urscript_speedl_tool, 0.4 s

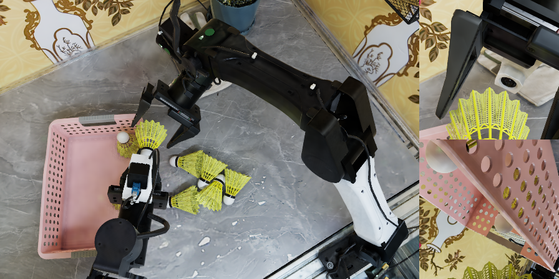R -110 602 224, -62 56 -56, 78 50 -36, 81. L -118 579 165, 7 14 99, 98 17 -10, 24. Camera 745, 0 95 33, 100 0 0

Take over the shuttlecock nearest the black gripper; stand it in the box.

speedl(in_tool([0.011, 0.005, -0.026, 0.00, 0.02, -0.03]), a=5) # right
rq_move(29) # right
speedl(in_tool([0.006, -0.003, -0.019, 0.00, 0.00, 0.00]), a=5) # left
rq_move(203) # left
